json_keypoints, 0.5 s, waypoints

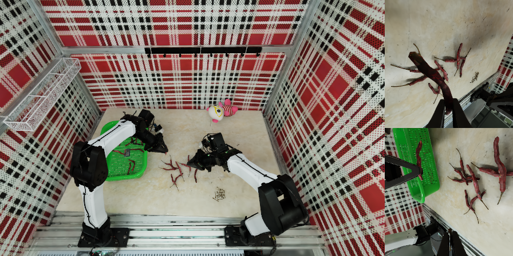R 276 -58 140, 14 79 -60, -11 -59 -80, 2. L 360 68 126, -10 -61 -79, 1 -79 61, 8. Camera -127 -70 878, 64 0 -77, 0 -100 0
{"right": {"points": [258.7, -152.6, 212.4, 276.7, -51.7, 149.1, 274.3, -64.9, 131.3]}, "left": {"points": [371.0, 141.6, 220.3, 359.7, 57.1, 134.7, 359.4, 79.6, 117.3]}}

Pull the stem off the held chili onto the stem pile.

{"right": {"points": [194.8, -253.7, 178.5, 192.9, -171.1, 90.9, 193.3, -187.1, 78.3]}, "left": {"points": [331.6, 271.8, 253.9, 330.1, 226.6, 142.0, 330.7, 250.7, 135.1]}}
